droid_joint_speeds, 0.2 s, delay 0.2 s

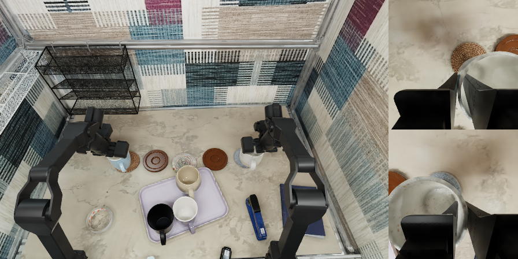R joints -5 107 85 -51 -2 -6, 416 -336 97, 30 0 -95, 2 -100 1, 6. L joints -4 107 88 -53 1 5, 422 271 109, 31 -4 -95, -16 -99 -2, 6. Camera -101 -60 883, 63 -1 -78, -4 -100 -2

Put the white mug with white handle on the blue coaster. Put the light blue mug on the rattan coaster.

[0.02, 0.20, 0.07, 0.13, 0.01, 0.02, 1.00, -0.01, 0.21, 0.09, 0.12, 0.00, -0.01, 1.00]
